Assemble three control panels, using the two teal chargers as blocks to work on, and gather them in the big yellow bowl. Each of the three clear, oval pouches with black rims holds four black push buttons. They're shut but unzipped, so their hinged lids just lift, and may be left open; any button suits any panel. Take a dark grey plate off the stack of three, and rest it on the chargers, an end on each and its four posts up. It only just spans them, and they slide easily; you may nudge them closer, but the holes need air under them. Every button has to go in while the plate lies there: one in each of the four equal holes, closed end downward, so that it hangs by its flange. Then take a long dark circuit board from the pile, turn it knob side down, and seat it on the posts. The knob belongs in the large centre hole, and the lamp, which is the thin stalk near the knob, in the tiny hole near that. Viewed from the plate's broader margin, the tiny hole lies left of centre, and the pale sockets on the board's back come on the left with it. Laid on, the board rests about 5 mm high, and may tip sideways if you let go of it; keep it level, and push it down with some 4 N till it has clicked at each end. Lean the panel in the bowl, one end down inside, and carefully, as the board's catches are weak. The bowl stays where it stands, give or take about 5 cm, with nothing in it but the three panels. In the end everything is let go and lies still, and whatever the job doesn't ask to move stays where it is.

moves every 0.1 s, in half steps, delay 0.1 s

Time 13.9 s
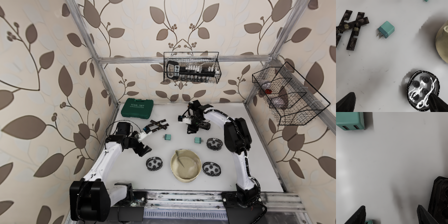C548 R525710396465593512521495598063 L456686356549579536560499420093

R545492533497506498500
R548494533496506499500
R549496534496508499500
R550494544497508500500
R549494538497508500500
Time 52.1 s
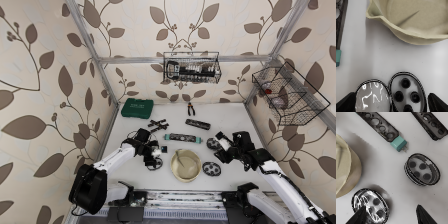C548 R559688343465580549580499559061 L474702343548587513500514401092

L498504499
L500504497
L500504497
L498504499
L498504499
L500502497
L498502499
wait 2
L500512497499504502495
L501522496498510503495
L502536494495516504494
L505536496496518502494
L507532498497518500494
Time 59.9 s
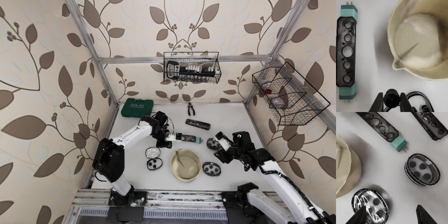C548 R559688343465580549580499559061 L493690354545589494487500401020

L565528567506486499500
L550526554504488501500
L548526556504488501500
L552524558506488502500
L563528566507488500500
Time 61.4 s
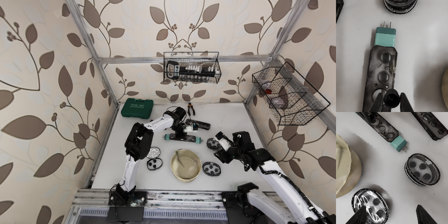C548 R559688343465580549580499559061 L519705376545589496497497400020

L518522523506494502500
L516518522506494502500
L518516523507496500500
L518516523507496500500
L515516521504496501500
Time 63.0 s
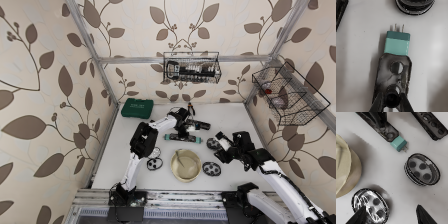C548 R559688343465580549580499559061 L523710381544590499500499400020

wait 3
L500506497
L498512496497502500500
L496514495496502502500
L495516494
L496514495
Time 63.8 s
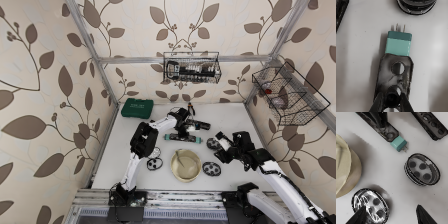C548 R559688343465580549580499559061 L523711381544590499500499400020

L496510495
L496508495
L496508495
L496506495
L496508495
L496506495
L496506495
L496508495
L496506495
L496506495
L498504496
hold
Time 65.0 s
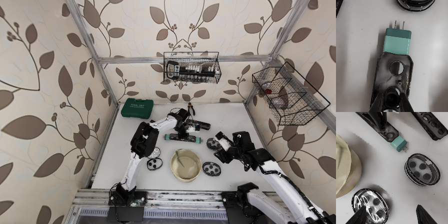C548 R559688343465580549580499559061 L522713380543590498500498400020

hold
hold
hold
L501500498499500502514
L501500498499500502509
hold
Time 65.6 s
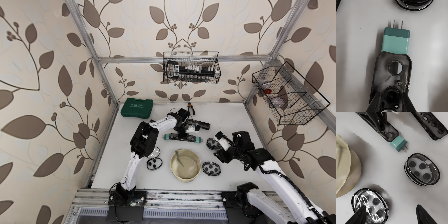C548 R559688343465580549580499559061 L522713380543590498500498400031

hold
L500494503
L500494503
L502494501
L499466502504498498500
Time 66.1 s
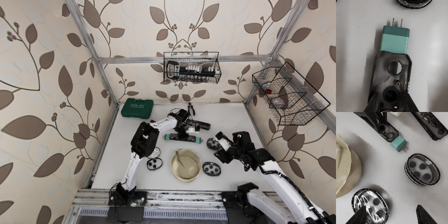C548 R559688343465580549580499559061 L522713380543590497500497400029

L496436502508498496500
L477396491510498497500
L459356482510498500500
L440368471513496502500
L424408461515496506500
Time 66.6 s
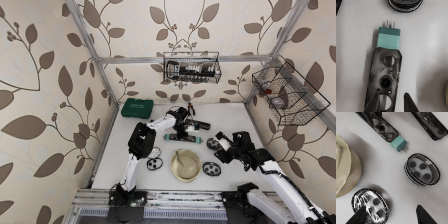C548 R559688343465580549580499559061 L519700376543590498499498400029

L409458455512496511500
L425494470505496514500
L431506476506496512500
L430508473509496512500
L417508461511496513500
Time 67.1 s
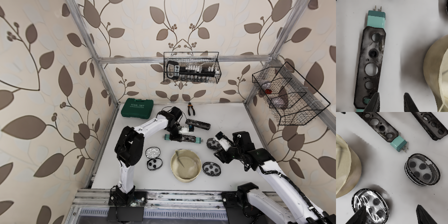C548 R559688343465580549580499559061 L507698368537593499500498400029

L437492478514496508500
L439492485517496507500
L434500481517496507500
L421508469513496509500
L434502479513496509500
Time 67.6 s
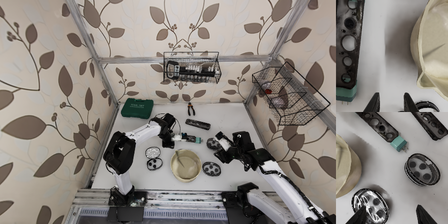C548 R559688343465580549580499559061 L493702357530595500502499400029

L437500481514498508500
L433506476513498509500
L419514465512498511500
L433508476512498511500
L435508477512498511500
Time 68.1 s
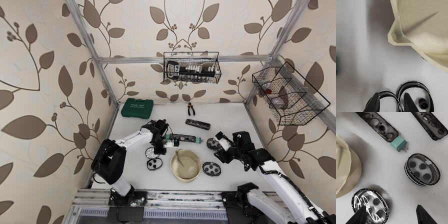C548 R559688343465580549580499559061 L481704350525597501502501400029

L435514474512498511500
L426520465511496513500
L434516471510498510500
L449516485511498508500
L460520490510498507500
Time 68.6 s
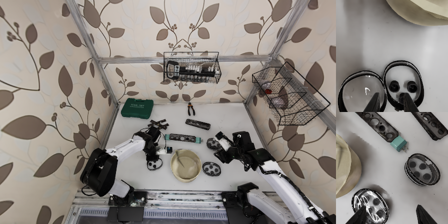C548 R559688343465580549580499559061 L470708343519598503503503400029

L466524492508498506500
L472522494506498505500
L476514499508498503500
L479510502509498504500
L478510499509498504500
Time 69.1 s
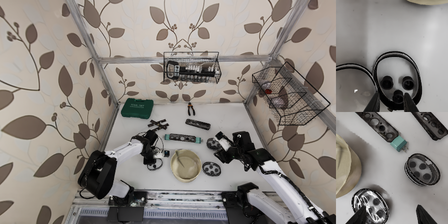C548 R559688343465580549580499559061 L466712340516599503503502400029

L478510499508498503500
L477512498506498505500
L480508500508498503500
L484504501508498503500
L486502502508498503500
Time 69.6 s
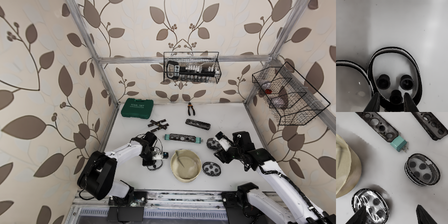C548 R559688343465580549580499559061 L464715339515599503503502400029

L488498506508498503500
L488500503506498502500
L488498503506498502500
L489500502
L494500501
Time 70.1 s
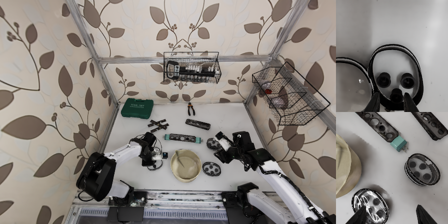C548 R559688343465580549580499559061 L463714339515599505503505400029

hold
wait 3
L496508495496498502500
L494514491492498504500
L494514491492498504500
L493518490489498504500
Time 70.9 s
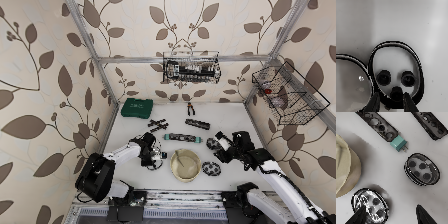C548 R559688343465580549580499559061 L462715339513599506504505400029

L492520487489498504500
L492522487486498505500
L492522484486500505500
L494520488489500504500
L497514490490500503500
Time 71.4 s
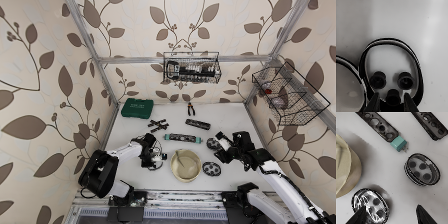C548 R559688343465580549580499559061 L461718338511599501504501400029

L499510492493500502500
L498508493494500501500
L499506494
L499506494
L499506494
L499506494
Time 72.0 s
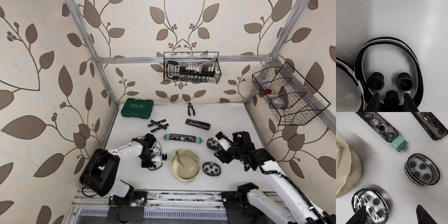C548 R559688343465580549580499559061 L461719338510599500504499400029

L499504494
hold
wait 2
L501500498498500499495
L501500498498500499495
L501500498500500500494
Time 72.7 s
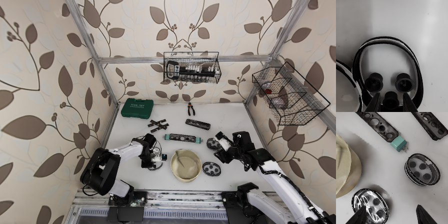C548 R559688343465580549580499559061 L461719337510599499504498400026

L501500498500500500494
L501500498499500502494
L501500498500500500494
L501500498500500500494
L501500498500500500495
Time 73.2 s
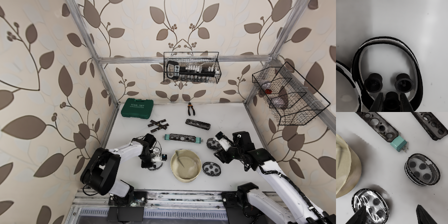C548 R559688343465580549580499559061 L461719337510599499504498400019

L501500498500500500495
L504482508508500496507
L507466518516500492500
L515430523523500489500
L520402527526500489500
L524376525518500493500
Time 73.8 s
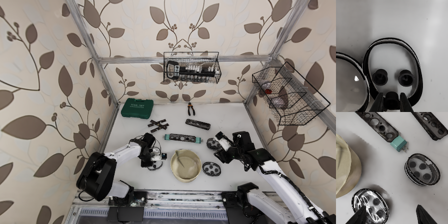C548 R559688343465580549580499559061 L461714339513599505504504400019

L523360522508500496500
L541366525
L554380525
L565430526493498502500
L566470529493496502500
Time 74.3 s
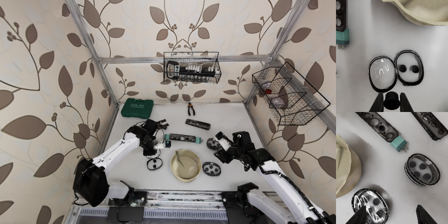C548 R559688343465580549580499559061 L471688347518598512502512401019

L565494530495494504500
L551494528
L557494537504496498500
L561500545507496498500
L577508554507496498500
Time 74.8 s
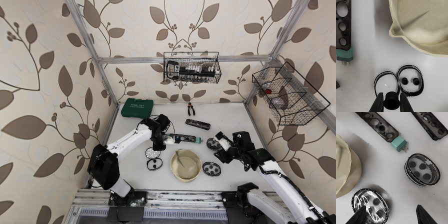C548 R559688343465580549580499559061 L482689351516599506502505400019

L563506546507496498500
L563506546508496496500
L565506550508496496500
L580512557508498496500
L563510546508498496500
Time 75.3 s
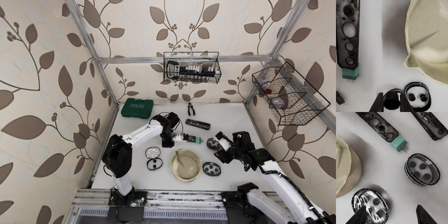C548 R559688343465580549580499559061 L494693357515599504502504400019

L562510543508498496500
L567510544508498496500
L584512555508500496500
L562512541507500498500
L560514539
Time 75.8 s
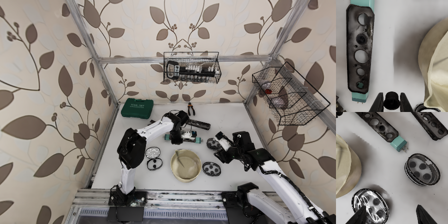C548 R559688343465580549580499559061 L507698364516599504501504400019

L562514541
L580516549505498496500
L558516536
L553518529500498500500
L550516527
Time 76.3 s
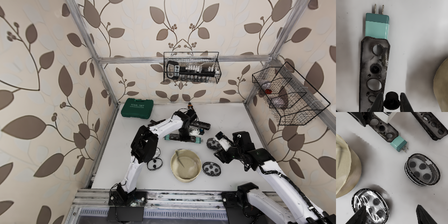C548 R559688343465580549580499559061 L519704371516599504500504400019

L561514532500500500500
L552518524
L536512512
L522514507496498505500
L518512506496498505500
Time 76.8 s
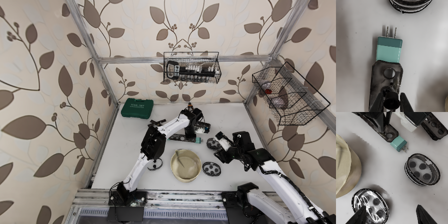C548 R559688343465580549580499559061 L528707377516599504500504400019

L521514508496498505500
L516518505495500506500
L514516501495500506500
L511516498495500506500
L511514498496500505500
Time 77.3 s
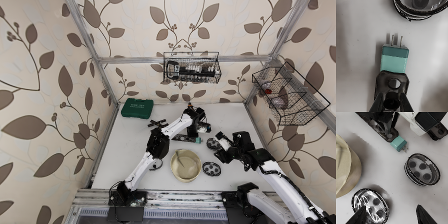C548 R559688343465580549580499559061 L531710379514599502500502400019

L511512498496500505500
L508510496
L503508492
L498506489495498504500
L500504493
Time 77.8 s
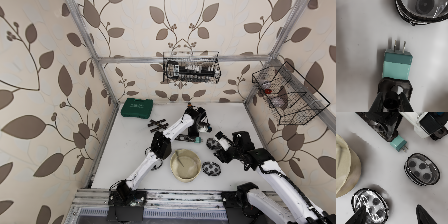C548 R559688343465580549580499559061 L532711380513599500500501400019

L505502496
L504504498
L504506498
L506504499
L503504500
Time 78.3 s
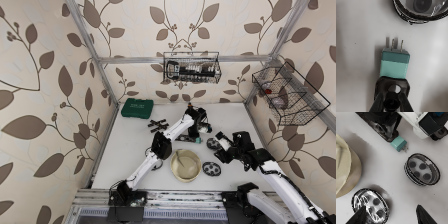C548 R559688343465580549580499559061 L532711379512599499501499400019

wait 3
L497508500499500502500
L495512496498500503500
L495512496
L494512498
L497508500
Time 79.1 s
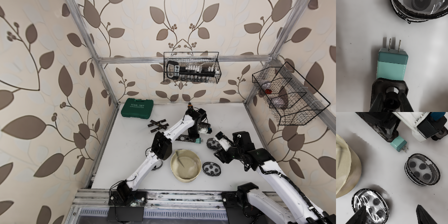C548 R559688343465580549580499559061 L532712378511599498501498400019

L499504502
L500500503502502501500
hold
hold
hold
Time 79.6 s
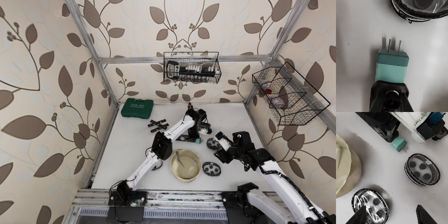C548 R559688343465580549580499559061 L532713379511599498501498400019

hold
hold
L497500500502500501514
L497498500502500501514
L497498500502500501508
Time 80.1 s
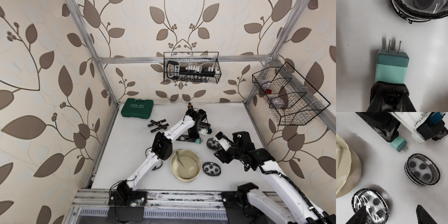C548 R559688343465580549580499559061 L532714378510599498501497400028

L498494503
L498494503
L498494503
L498460506506498495500
L497424508510494490500
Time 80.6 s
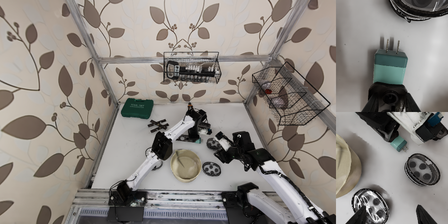C548 R559688343465580549580499559061 L532714378510599498500497400032

L482396501512480487500
L467370498516464482500
L459382492518454479500
L464406498521448475500
L465444504521444475500
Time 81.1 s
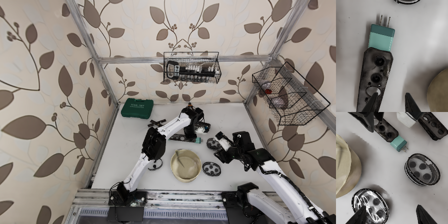C548 R559688343465580549580499559061 L524701372511599501513499401032

L462472507517442477500
L460478508515440479500
L461468509518440479500
L463458510519440477500
L462454507522440477500
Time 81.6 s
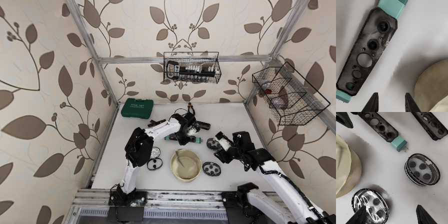C548 R559688343465580549580499559061 L512700365513599509544503410032

L458458506521440478500
L455462504518440479500
L455464504518440479500
L453466503518440479500
L453466503517440480500
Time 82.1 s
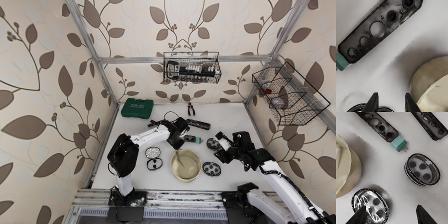C548 R559688343465580549580499559061 L501698359515597521570505429032

L453464500519440481500
L453466500519440481500
L450468498519440481500
L449472495517440483500
L449474495516440482500
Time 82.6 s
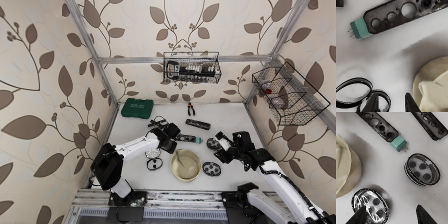C548 R559688343465580549580499559061 L489696353512594531590503456032

L448482494516440482500
L448488494517440483500
L448500494517442483500
L448510494517440483500
L454528496516446485500
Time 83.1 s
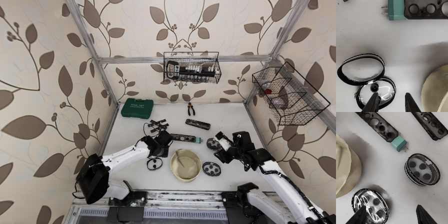C548 R559688343465580549580499559061 L476698347505592540600499492032

L462536502518450486500
L472536507518458486500
L489514514517470487500
L500504520517478487500
L506502522516484489500
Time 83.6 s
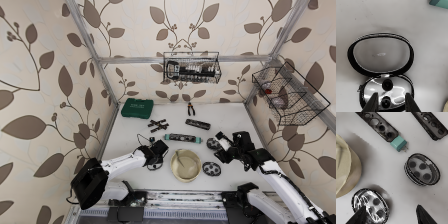C548 R559688343465580549580499559061 L468708343498591542599497513032

L503510517513488492500
L499512514511490496500
L501508516511492496500
L502506514510492497500
L502506514508492499500
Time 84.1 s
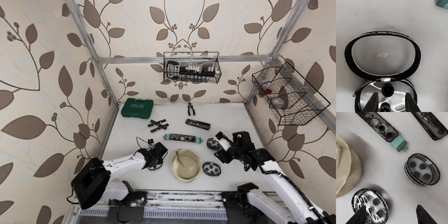C548 R559688343465580549580499559061 L467712343498590544598494517032

L502506514507492498500
L501508513507494498500
L501502513507494498500
L502498514507494498500
L504494515507494498500
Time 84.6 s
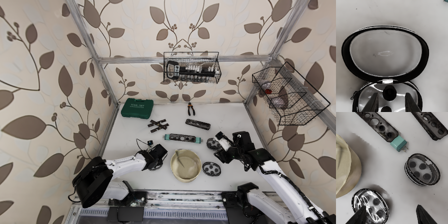C548 R559688343465580549580499559061 L467715343498589545598493519032

L502492514507496500500
L501492513507496500500
L501494513506496499500
L502494511506496499500
L501494508
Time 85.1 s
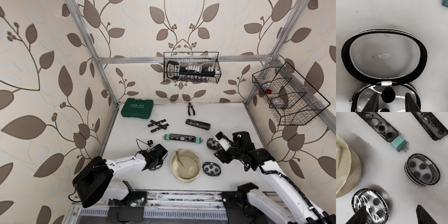C548 R559688343465580549580499559061 L467715343498589546598492520032

L501496506
L502496504
L502496504
L503498502
L503498502
L503498502
L502498501
L503496502
L503496502
L502498501
hold
